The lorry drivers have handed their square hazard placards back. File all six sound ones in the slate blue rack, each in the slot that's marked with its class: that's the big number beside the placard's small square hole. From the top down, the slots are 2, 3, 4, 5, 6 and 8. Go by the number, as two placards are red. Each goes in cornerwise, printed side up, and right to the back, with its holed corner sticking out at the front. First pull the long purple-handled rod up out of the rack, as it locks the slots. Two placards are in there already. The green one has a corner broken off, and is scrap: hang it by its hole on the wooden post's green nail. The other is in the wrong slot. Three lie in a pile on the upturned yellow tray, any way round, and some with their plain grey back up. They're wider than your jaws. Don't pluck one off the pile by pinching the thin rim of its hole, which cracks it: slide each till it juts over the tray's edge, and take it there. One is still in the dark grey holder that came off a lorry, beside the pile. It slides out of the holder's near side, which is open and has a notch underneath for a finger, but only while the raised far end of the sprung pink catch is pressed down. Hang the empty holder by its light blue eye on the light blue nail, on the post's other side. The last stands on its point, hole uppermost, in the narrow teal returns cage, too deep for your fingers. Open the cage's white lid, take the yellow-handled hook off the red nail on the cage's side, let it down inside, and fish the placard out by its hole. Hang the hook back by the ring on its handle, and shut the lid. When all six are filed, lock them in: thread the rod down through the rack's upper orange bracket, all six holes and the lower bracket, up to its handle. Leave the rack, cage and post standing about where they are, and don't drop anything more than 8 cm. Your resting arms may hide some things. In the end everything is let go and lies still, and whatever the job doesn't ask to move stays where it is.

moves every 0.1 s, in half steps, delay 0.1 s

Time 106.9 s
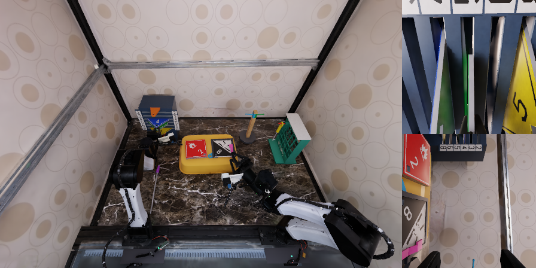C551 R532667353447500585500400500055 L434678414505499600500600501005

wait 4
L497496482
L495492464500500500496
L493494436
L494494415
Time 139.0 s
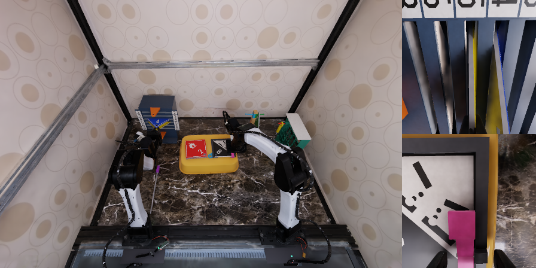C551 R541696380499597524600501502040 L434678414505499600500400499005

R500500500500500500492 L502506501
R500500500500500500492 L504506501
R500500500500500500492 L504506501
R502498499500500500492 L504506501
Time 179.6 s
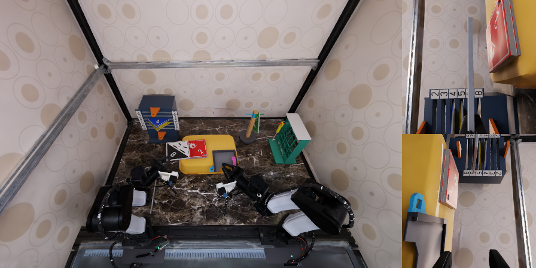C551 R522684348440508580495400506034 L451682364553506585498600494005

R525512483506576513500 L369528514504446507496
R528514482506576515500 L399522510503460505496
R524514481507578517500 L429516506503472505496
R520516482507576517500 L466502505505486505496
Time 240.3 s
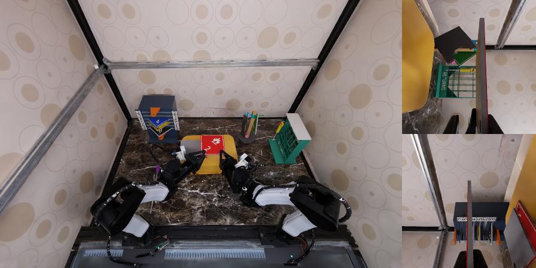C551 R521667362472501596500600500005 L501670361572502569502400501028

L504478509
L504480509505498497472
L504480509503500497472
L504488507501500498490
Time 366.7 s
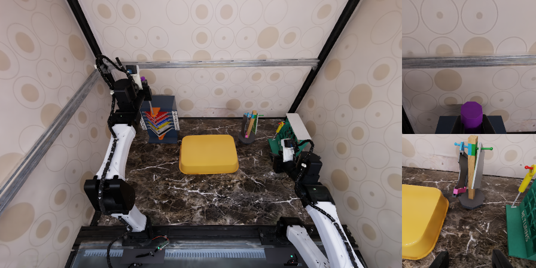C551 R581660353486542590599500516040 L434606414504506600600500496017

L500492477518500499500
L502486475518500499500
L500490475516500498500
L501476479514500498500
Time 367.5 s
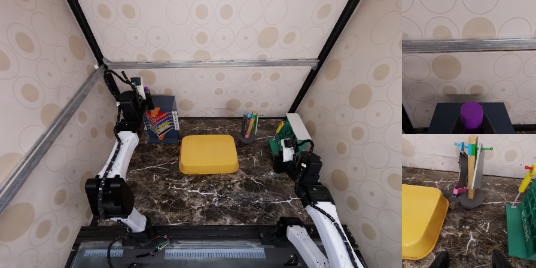C551 R581660353486542590599500516040 L434615413504506600600500496017

L501458481512500499500
L500462484512500499500
L501472487508500500500
L499490496
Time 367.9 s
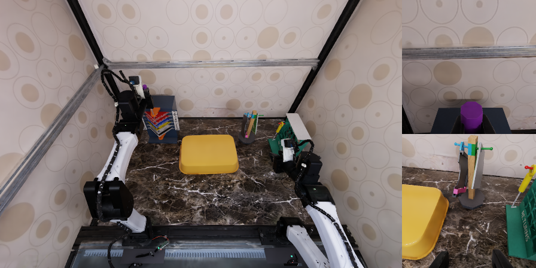C551 R581660353486542590599500516040 L434609411504499600600501496017

L501506502
L499512504
L501512504
L501510504
L501508504
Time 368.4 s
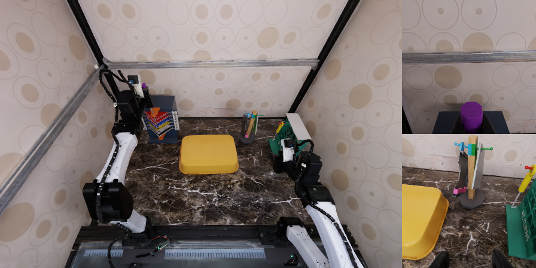C551 R581660353486542590599500516040 L434609411504499600600501496017

L499508504
L499508504
L499508504
L501508504
L501508504
L499518502
L499528502500500500500
L501538502
L502536499
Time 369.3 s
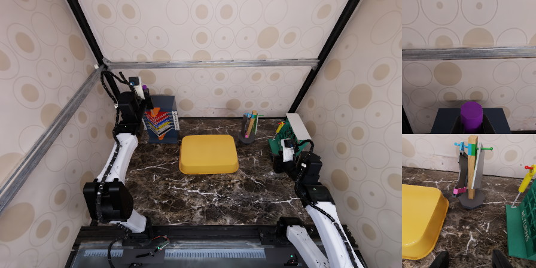C551 R581660353486542590599500516040 L434615411504502600600500496017

L501524498508500500500
L499516496510500499500
L498514494510500499500
L498514494508500500500
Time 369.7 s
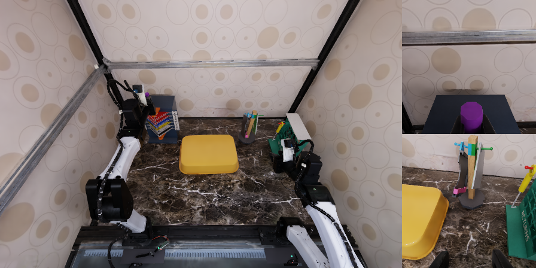C551 R581660353486542590599500516040 L434624412504504600600500496017

L502498491510500499500
L502484491510500499500
L500474492510500499500
L498472492510500499500
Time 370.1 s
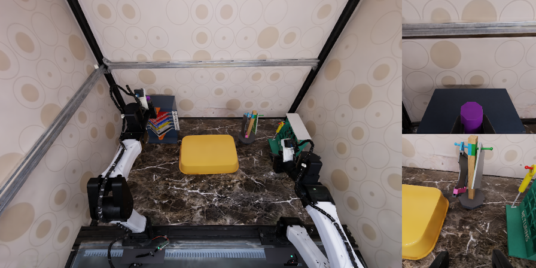C551 R581660353486542590599500516040 L434627412504504600600500496017

L500474492510500499500
L500474492508500500500
L500478492508500500500
L500478494506500500500
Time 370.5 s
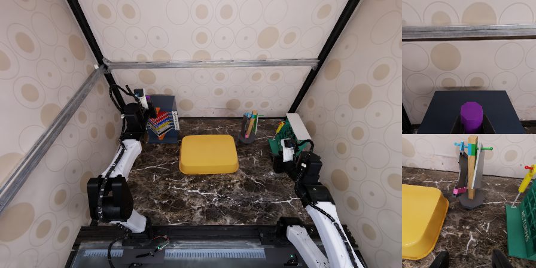C551 R581660353486542590599500516040 L434626411504503600600500496017

L500482494
L501488496
L499494498
hold
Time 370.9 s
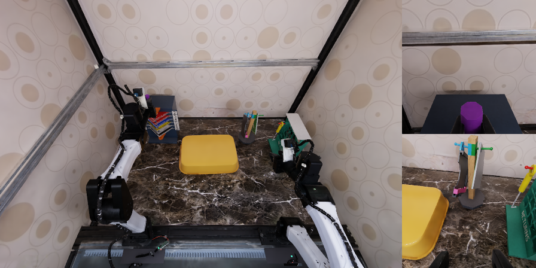C551 R581660353486542590599500516040 L434624411504500600600500496017

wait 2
L501510502
L501520502502500499500
L501532502
L499542504
L499554504
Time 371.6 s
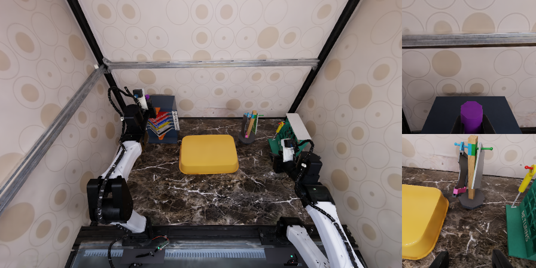C551 R581660353486542590599500516040 L434624410504495600600500496017

L500566506494500500500
L500582508487500499500
L501598512482500501500
L500594515477500500500
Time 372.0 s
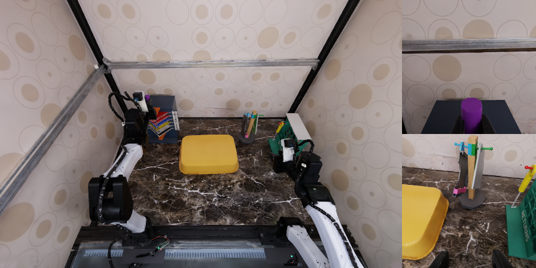C551 R581660353486542590599500516040 L434625410504489599600500496017

L500590515475500500500
L500588515473500501500
L500590516473500501500
L500588516473500501500
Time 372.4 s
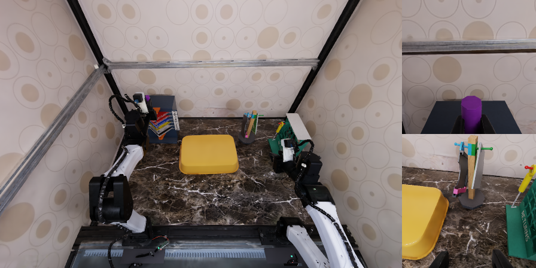C551 R581660353486542590599500516040 L434625409504488599600500496017

L500588516471500501500
L500588516471500499500
L502574514475500500500
L501520504492500500500
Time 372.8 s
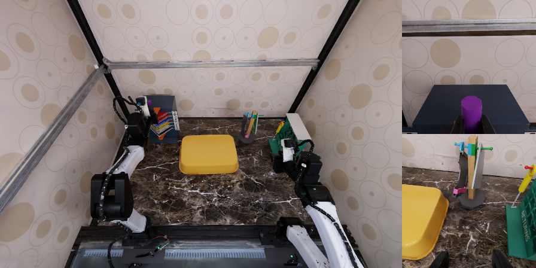C551 R581660353486542590599500516040 L434640411504503600600500496017

L499474498506500500500
L499468496508500500500
L499470498508500500500
L501470498508500500500
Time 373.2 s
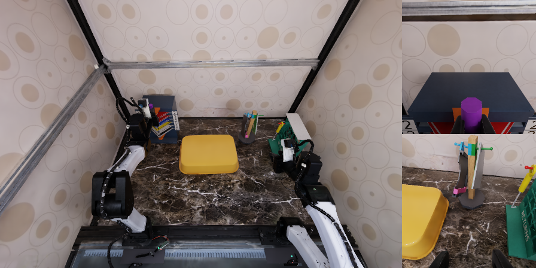C551 R581660353486542590599500516040 L434640411504503600600500496017

L499470498508500500500
L499470498508500500500
L499472496508500500500
L499472498508500500500
L499472498508500500500
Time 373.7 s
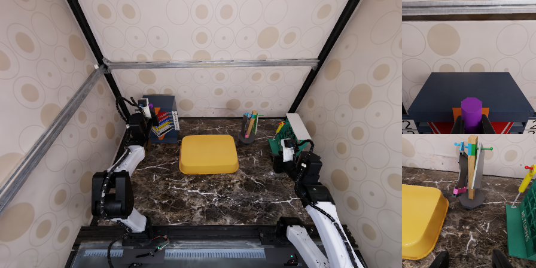C551 R581660353486542590599500516040 L434639411504503600600500496017

L499478498506500500500
L501488498
L499496498
hold
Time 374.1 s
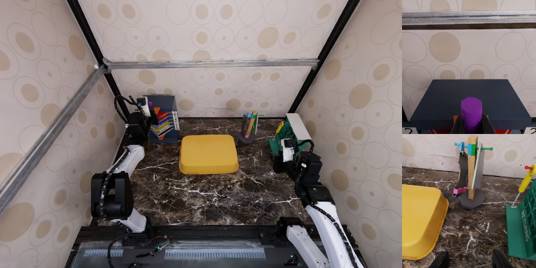C551 R581660353486542590599500516040 L434636411504500600600500496017

L500504500
L502506499
L500506500
L500506500
L500506500
L500506500
L500506500
L500506500
L499506498
L499508496
L499508496
L501508496
L501508498
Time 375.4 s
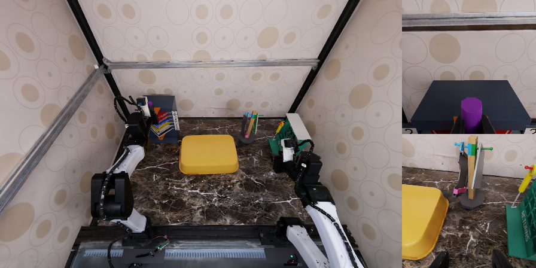C551 R581660353486542590599500516040 L434636411504500600600500496017

L501506498
L499506498
L499506498
L499506498
L501504498
L499504498
hold
